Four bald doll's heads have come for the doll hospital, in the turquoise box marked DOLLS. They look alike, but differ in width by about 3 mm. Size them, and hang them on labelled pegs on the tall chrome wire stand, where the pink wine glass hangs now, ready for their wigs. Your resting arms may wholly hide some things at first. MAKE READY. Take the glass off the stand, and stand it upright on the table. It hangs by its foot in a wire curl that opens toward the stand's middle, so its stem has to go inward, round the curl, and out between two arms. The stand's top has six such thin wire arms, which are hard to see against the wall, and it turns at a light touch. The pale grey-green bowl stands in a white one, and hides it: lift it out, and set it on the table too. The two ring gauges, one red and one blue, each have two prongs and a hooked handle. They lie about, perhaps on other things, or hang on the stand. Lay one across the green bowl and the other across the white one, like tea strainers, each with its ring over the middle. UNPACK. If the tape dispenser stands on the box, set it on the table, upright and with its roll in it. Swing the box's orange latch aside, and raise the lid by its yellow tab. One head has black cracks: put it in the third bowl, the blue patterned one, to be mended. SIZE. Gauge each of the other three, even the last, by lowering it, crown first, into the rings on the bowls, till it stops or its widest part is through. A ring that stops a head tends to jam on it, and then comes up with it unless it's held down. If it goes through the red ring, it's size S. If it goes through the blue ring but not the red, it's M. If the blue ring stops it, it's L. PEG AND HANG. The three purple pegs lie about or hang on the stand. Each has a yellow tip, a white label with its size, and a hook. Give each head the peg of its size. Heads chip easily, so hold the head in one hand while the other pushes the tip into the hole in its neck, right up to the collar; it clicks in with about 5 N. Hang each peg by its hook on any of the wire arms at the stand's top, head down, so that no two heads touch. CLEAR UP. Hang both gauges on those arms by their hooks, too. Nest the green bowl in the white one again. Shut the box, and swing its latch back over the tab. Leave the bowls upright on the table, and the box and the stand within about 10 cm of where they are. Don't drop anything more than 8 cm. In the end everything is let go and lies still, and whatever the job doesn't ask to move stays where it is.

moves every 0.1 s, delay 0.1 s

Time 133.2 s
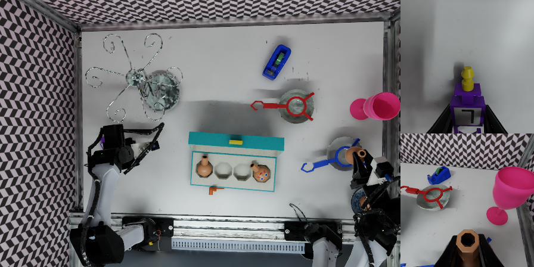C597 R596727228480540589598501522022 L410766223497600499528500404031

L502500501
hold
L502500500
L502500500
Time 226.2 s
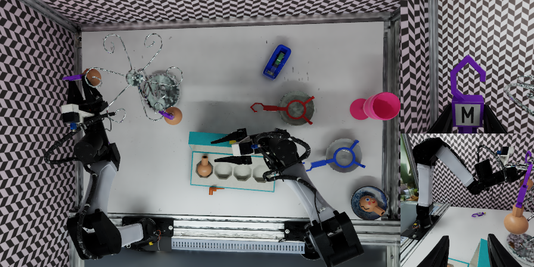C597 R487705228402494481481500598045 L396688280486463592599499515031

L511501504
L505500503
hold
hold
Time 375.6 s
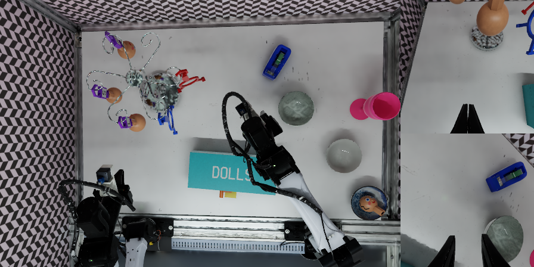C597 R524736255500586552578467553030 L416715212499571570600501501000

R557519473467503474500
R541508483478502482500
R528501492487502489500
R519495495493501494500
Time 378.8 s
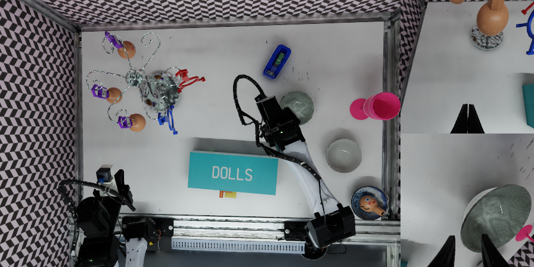C597 R545752254525594524572465560030 L416715212499571570600501501000

R502516496496500499500
R502516496496500499500
R502515496496500499500
R501513497497500499500
R500509498
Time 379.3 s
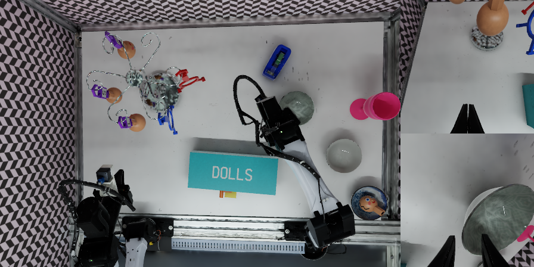C597 R545754254526594523571465561030 L416715212499571570600501501000

R500504499
hold
hold
R499500499500500500493
R499500499500500500493
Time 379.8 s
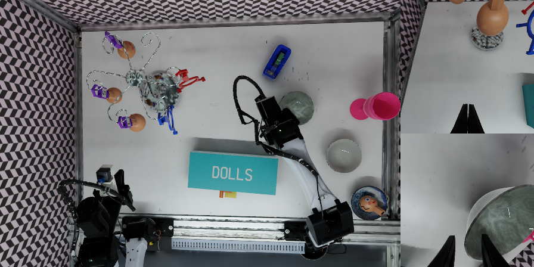C597 R546756253527594521571466561029 L416715212499571570600501501000

R500500499499500500486
R500500499499500500486
R499500500500500500489
R499499500500500501492
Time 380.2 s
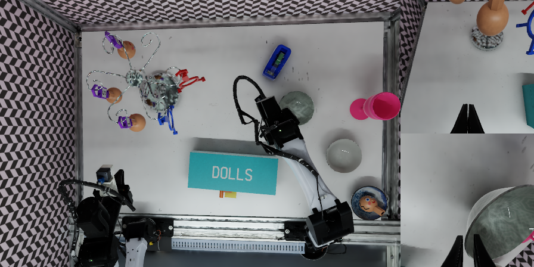C597 R546756253527594521571466561010 L416715212499571570600501501000

R499499501500500501494
hold
hold
hold
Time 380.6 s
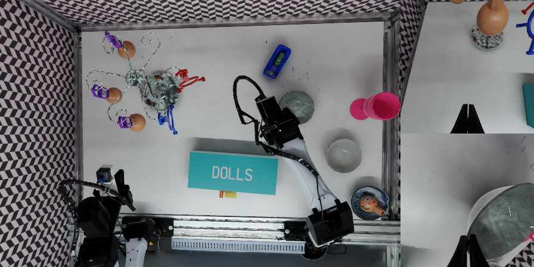C597 R546756253527594521571466561003 L416715212499571570600501501000

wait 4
R502487494497500499498
R505474487494501497498
R507459485495503498498
R510449486498505497498
R523453480502511498498
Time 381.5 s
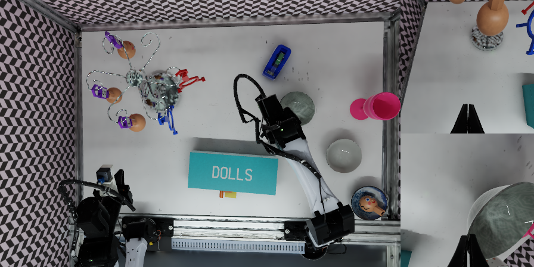C597 R545748252525595517572470562003 L416715212499571570600501501000

R535458472505518498498
R552465457505524498498
R562469446505527498498
R565474442504527497498
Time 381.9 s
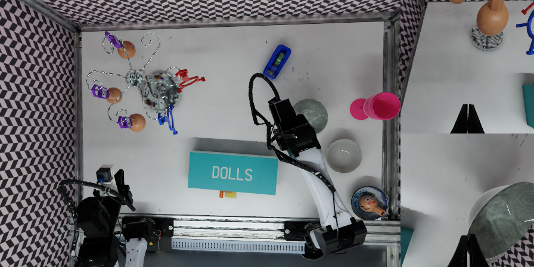C597 R555741244527595513581470551003 L416715212499571570600501501000

R563477442503526496498
R554480450503523496498
R547483456502519496498
R536487468503514496498
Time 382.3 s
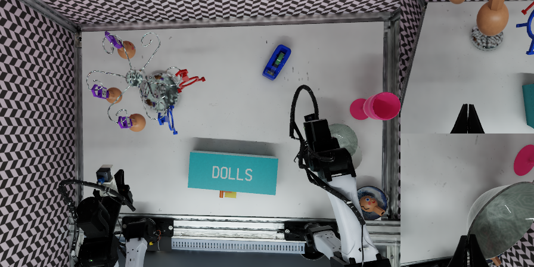C597 R573736228529595506591470528003 L416715212499571570600501501000

R528489477503510496498
R517491485503506496498
R511492490502504496498
R507493493502502496498
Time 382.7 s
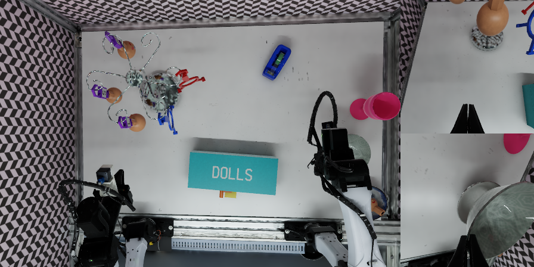C597 R580734223530595504593470519003 L416715212499571570600501501000

R506493493502502496498
R506493493502502496498
R507493493502502496498
R506493494502502496498
R506495496501501496498
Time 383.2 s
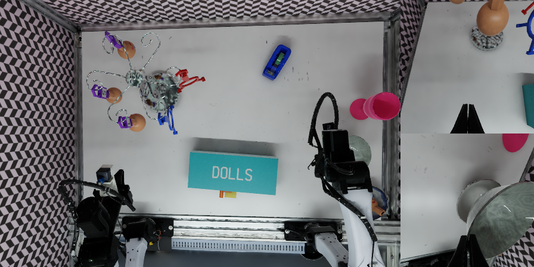C597 R580733222530595505593470518003 L416715212499571570600501501000

R504497498501501496498
R503500499
hold
hold
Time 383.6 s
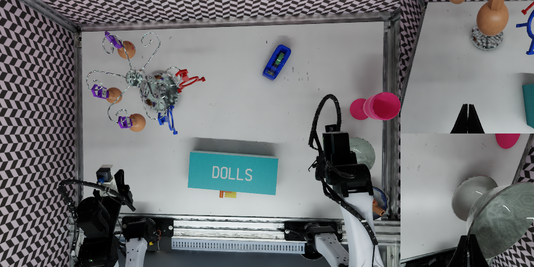C597 R582733221533594505593466516003 L416715212499571570600501501000

hold
hold
hold
R500511507504501498498
R502522512508502494498
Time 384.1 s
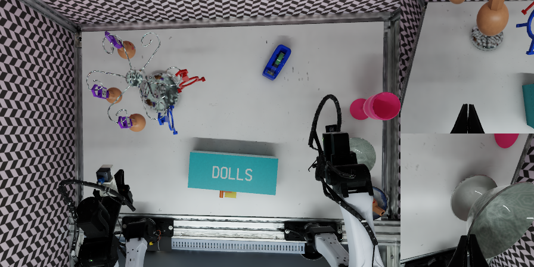C597 R582733221534594505592465516003 L416715212499571570600501501000

R501532510507501494498
R498534510506500495498
R497530510506500497498
R497527510505499498498
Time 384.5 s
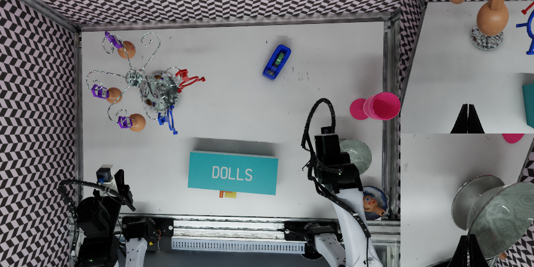C597 R583743219539592506591460515003 L416715212499571570600501501000

R497524506502499499498
R498523501499499499498
R498516501
R498512502
